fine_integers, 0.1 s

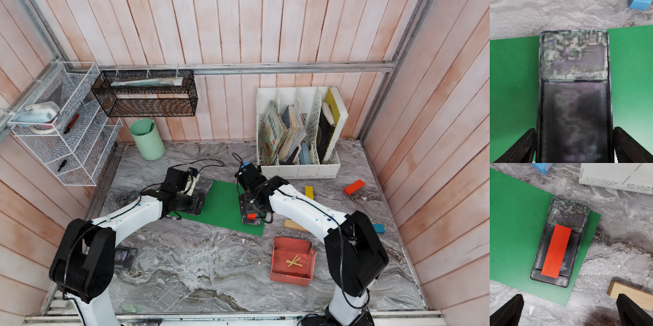R 366 -130 117, 43 -4 -90, 3 -100 6, 88. L 436 112 65, 50 -20 -84, -41 -91 -2, 75. Camera -77 -55 889, 63 -4 -78, -9 -100 -2
36577,-13005,11716,30133,674,6824,8842,43639,11179,6461,28608,-6176,8456,7544

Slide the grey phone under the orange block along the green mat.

40889,-11431,8638,29593,-2905,7492,8984,42965,10674,7661,28102,-6650,8582,5766
